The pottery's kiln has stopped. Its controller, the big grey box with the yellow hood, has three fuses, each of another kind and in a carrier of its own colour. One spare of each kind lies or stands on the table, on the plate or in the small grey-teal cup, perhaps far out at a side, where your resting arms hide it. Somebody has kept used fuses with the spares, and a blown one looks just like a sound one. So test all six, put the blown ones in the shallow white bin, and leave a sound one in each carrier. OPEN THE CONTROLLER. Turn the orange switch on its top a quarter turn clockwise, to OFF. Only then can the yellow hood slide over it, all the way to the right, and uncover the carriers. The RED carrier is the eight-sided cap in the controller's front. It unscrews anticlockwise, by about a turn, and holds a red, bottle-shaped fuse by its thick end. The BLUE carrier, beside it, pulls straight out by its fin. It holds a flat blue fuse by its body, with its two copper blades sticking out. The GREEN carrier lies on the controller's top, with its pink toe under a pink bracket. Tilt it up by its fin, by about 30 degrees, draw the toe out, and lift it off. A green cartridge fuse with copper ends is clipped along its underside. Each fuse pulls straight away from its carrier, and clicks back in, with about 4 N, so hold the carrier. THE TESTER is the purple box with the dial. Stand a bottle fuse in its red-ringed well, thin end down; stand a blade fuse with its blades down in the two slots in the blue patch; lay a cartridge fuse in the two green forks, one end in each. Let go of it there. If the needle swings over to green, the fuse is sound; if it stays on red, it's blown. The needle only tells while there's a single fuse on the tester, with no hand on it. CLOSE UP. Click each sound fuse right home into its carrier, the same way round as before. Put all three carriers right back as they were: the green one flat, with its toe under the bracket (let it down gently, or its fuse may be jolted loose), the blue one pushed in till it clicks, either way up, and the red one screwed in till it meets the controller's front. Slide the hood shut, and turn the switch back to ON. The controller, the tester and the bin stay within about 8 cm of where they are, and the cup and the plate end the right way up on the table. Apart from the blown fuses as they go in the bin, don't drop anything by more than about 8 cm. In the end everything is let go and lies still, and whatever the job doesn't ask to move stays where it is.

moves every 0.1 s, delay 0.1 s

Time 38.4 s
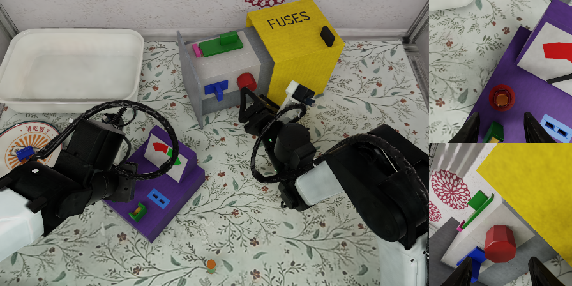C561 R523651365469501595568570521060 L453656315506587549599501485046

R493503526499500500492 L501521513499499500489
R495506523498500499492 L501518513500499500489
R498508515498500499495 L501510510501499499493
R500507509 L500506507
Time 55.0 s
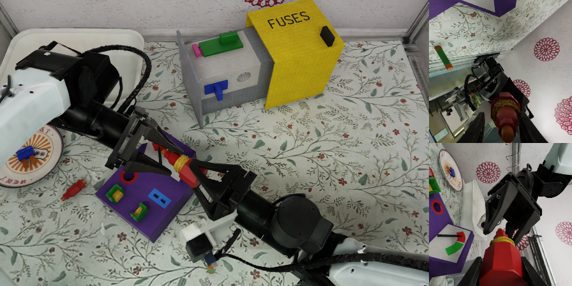C561 R491626305419496558514402513038 L483627309584543468552447567036

L504499502501500498464
L503500501500500499480
L502500501500500499480
R501500498 L500501503500499499480
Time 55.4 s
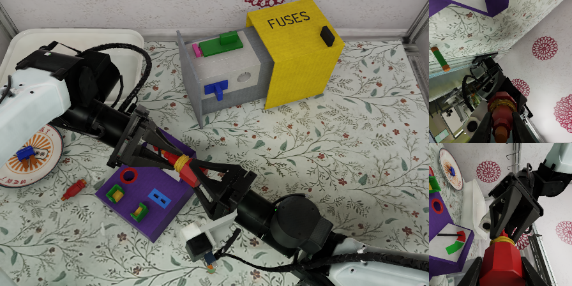C561 R491627305419496558514402513038 L484626309585542469551445566021

R501501497 L497502506501499500490
R503502495 L496502507502498500490
R505502494 L495503509503498501490
R508502493 L496503508
R510503491 L496503507
R514503488 L496503507
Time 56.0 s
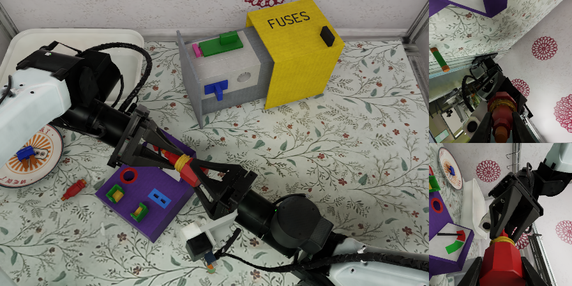C561 R491627305419496559514402513038 L484626309585542469551445566021

R516503486 L494503508
R513504488 L493503509502498501490
R511503489 L494503506
R509503490 L497503503500500501490
